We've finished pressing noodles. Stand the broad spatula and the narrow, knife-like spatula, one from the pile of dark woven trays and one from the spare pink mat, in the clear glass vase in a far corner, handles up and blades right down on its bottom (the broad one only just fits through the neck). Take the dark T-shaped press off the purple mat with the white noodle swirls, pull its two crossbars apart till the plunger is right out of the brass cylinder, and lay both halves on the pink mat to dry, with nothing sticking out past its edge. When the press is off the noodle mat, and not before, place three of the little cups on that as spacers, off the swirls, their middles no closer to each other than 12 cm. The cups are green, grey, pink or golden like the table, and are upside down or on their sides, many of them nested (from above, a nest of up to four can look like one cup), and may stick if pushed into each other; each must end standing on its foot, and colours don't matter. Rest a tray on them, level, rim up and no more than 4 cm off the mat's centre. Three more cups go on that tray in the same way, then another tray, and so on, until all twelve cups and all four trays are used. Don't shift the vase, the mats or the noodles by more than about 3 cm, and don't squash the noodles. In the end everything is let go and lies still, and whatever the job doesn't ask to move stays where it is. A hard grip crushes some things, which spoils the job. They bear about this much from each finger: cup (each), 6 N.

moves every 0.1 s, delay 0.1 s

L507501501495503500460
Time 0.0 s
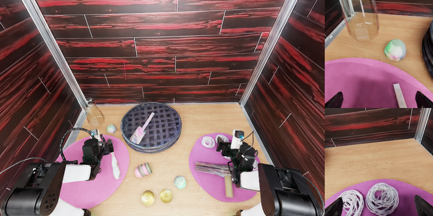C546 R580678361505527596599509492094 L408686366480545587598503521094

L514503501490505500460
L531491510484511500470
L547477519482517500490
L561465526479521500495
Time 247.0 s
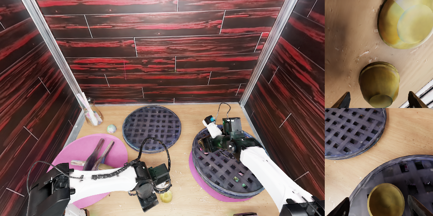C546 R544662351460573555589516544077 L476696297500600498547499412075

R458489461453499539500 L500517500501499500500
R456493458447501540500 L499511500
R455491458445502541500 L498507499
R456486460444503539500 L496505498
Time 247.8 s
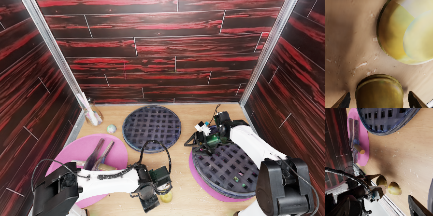C546 R522662336414552497552585487077 L477700297500600499547499412075

R478486480471500517500 L498502499500499500482
R487487486480500512500 L499501500500499500490
R492489489486500508500
R495490491490500506500
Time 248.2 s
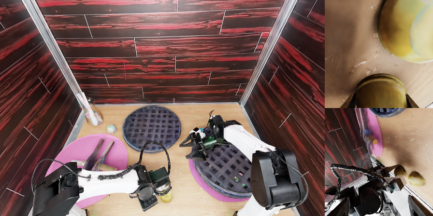C546 R518660333409541489542586472077 L476700296500600499548499412059

R495491492492500505500
R496491493492500505500
R496492493493500504500
R497493494494500503500
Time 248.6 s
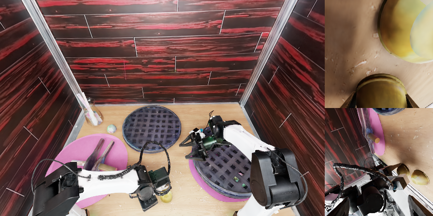C546 R517659333408538488540586469077 L476700296500600499548499412059

R498496496496500502500
R499497498
hold
hold
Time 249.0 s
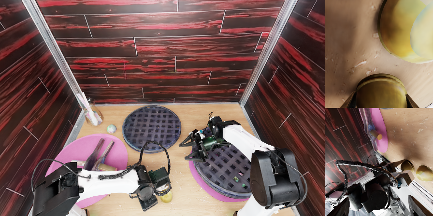C546 R516658332407535487538586466077 L476700296500600499548499412059

L499496499
L498492498499500501500
L497484498
L497477498
L499466499
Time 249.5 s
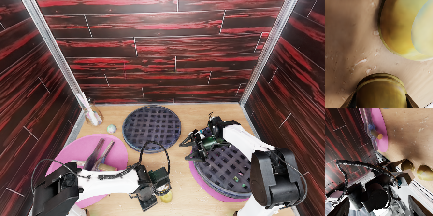C546 R516658332407535487538586465077 L475699296498600498548500412059

L502459500
L503460501
L502465500500500499500
L499477498
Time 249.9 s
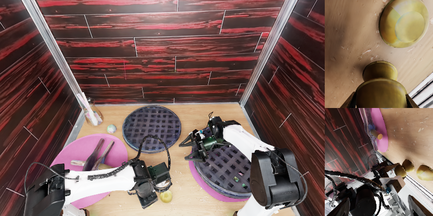C546 R516658332407535487538586465077 L477689297501600500548500412059

L497485497
L498490498
L500491499
L502491499
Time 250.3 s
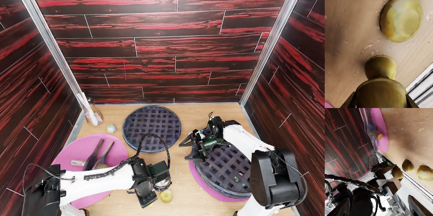C546 R516658332407535487538586466077 L476688297499600499548500412059

L502491500
L502491500
L502493500
L501497499
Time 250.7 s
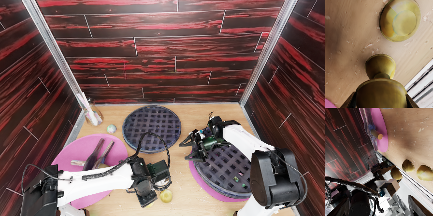C546 R516658332407535487538586466077 L476685297500600500548500412059

hold
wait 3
L506498506504499495500
L511495511508496491500
L520487521516492481500
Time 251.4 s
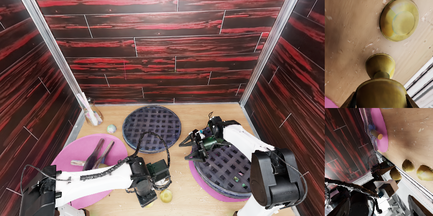C546 R516658332407535487538586466077 L477684297503600501549499413059

L527483529523489473500
L532477535528485465500
L538472540531482458500
L541467543530480453500
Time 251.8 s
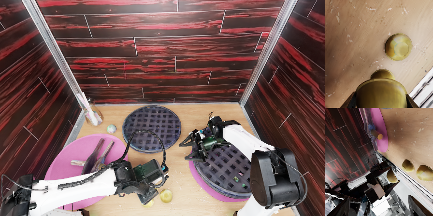C546 R516658332407536487538586466077 L483679303530592523558501419059

L543462545530479450500
L543455546528478445500
L542448545527477442500
L539445543524478439500
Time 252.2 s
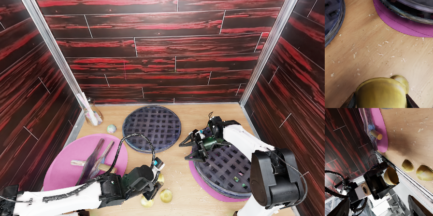C546 R516658332407536487538586466077 L491675313558565550571491430059

L536440541523478436500
L534449539520481440500
L531458536517483443500
L527462535515486451500
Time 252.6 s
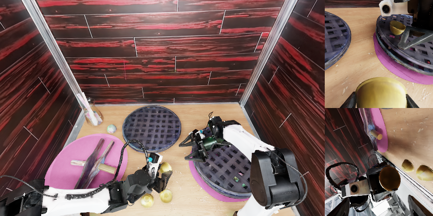C546 R516658332407536487538586466077 L501670322568532566573470439059

L524464534513488458500
L516464528511491467500
L511458522509494474500
L502458516508495480500
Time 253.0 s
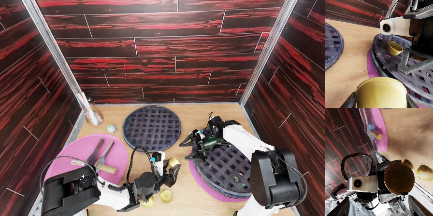C546 R516658332407536487538586466077 L509668328569511572568456442059

L498472510506496487500
L495486507504497492500
L495491506503497494500
L495493506502497495500
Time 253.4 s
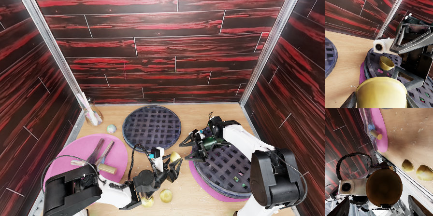C546 R516658332407536487538586466077 L510663329569503573565452441059

L495495506502497496500
L496496505502498497500
L497496503501499498500
L498497501
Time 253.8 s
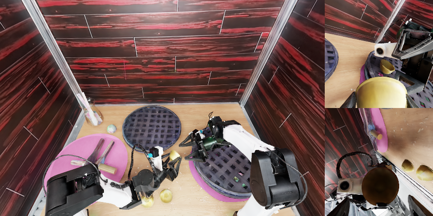C546 R516658332407536487538586466077 L509662331567500574565451442059

hold
hold
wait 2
R496501501499501500500
R492502503498502500500
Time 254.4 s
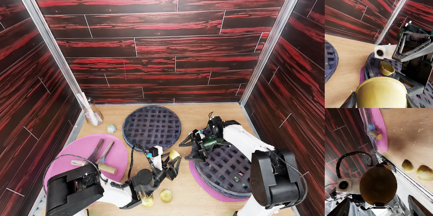C546 R516658332407536487538586465077 L509661331567500574564450442059

R483504502
R478507500499502500500
R477508496500501500500
R478506497502501501500
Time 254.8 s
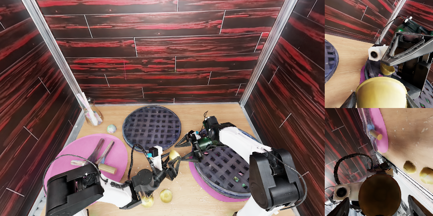C546 R510661331408536485539585464077 L509661331567500574564450442059

R485504499503501501500
R490503500503501501500
R495501501502502501500
L500502500
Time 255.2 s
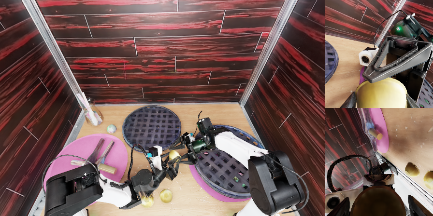C546 R505662331408535485538585465077 L509661331567499574564450442059

hold
hold
R501499499
R501499498
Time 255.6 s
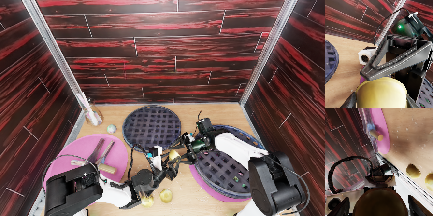C546 R505662331407535486538586465077 L509661331567500574565451442059

R501500499501500500480
R501501500501500499480
R500501500500500499490
hold
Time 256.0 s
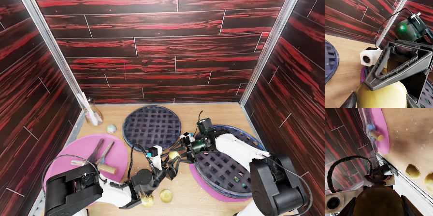C546 R505662330407535487538586465059 L509661331567499575565450442059

hold
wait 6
L501501499500500500517
L501501499501500500517
R501499500501499501500 L500501499501499500510
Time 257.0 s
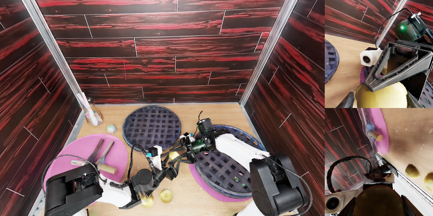C546 R505662330408536487538585465059 L509661331567500575565450442075

R502499501 L498501499
R507500506503499500500 L494502493500500501500
R512502510504500499500 L490503488500500503500
R525505512509503493500 L484512478498504514500
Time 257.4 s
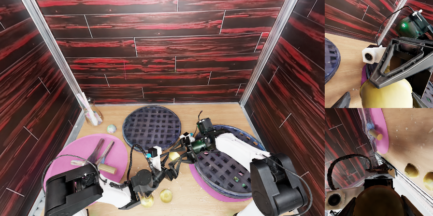C546 R506661331408537486539587469059 L507663330567502574565451442075

R538510512514506487500 L479519471495507525500
R551511502521510480500 L472526465491512540500
R558506493528511475500 L469536461487516552500
R564506484530512471500 L466546458482520560500
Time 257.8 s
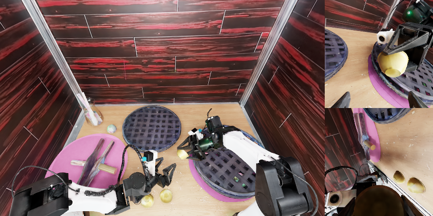C546 R519662332414551503550585481059 L499662322569520569571465439075

R566509483529513468500 L464554456479523566500
R568515484525515465500 L460554453474525567500
R569517484522516464500 L453548449471527567500
R569516485520516463500 L449542447468527564500
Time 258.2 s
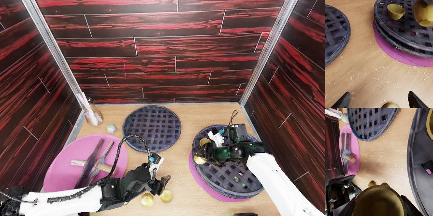C546 R538660326437569535573568497059 L493671313559564549570491429075

R571515486518517462500 L446539447465526561500
R572513485516518461500 L447538451465522555500
R573512485514519460500 L449530456467517548500
R571511484512519461500 L459518467474512536500
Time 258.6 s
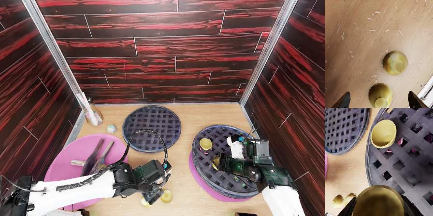C546 R558660320472576559592538494059 L484681302522596516553502415075

R569510484510520462500 L469508477481508525500
R559513487507518469500 L478501485488504515500
R548516491505516475500 L485498490493502509500
R533522496503512484500 L490497494495501506500
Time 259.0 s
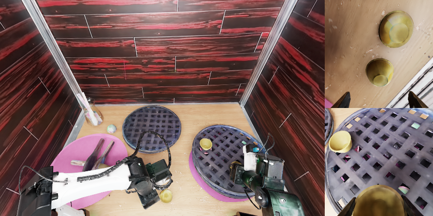C546 R574663313507573568598509481059 L478684297504600502548500412075

R522525501503508490500 L493497496497501504500
R515523505503506494500 L495497497497501503500
R511520507503504496500 L495497498498500503500
R509513508504503497500 L497497499498500503500
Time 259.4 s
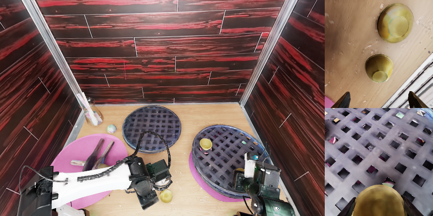C546 R577672311515573566597501476059 L477683297502600501547500412075

R507510507504503498500 L497499499
R507506507504503498500 L498500499
R506504507504503499500
R506502507504503499500
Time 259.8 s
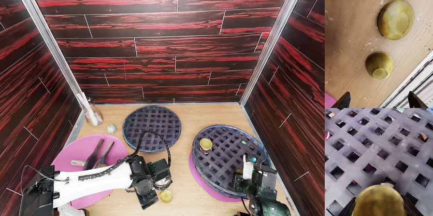C546 R578675312516573567597500477059 L476683296500600499547499412075

R506501506504503499500
R506501506504503499500
R506501506503503499500
R506501505503503499500
